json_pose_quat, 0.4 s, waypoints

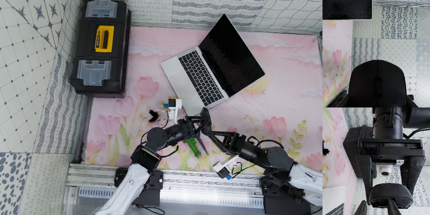R 180 48 205, 39 92 -3, 2 2 100, 27. L 221 82 222, 44 -90 -3, 3 -2 100, 57. Camera 113 217 836, 24 2 -97, 6 -100 0
{"right": {"position": [0.180, 0.048, 0.205], "rotation": [0.135, 0.147, 0.702, 0.683], "gripper": 0.027}, "left": {"position": [0.221, 0.082, 0.222], "rotation": [0.681, 0.696, 0.169, 0.154], "gripper": 0.057}}

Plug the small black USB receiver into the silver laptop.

{"right": {"position": [0.185, 0.052, 0.211], "rotation": [0.144, 0.159, 0.690, 0.692], "gripper": 0.026}, "left": {"position": [0.222, 0.082, 0.222], "rotation": [0.680, 0.696, 0.171, 0.158], "gripper": 0.046}}
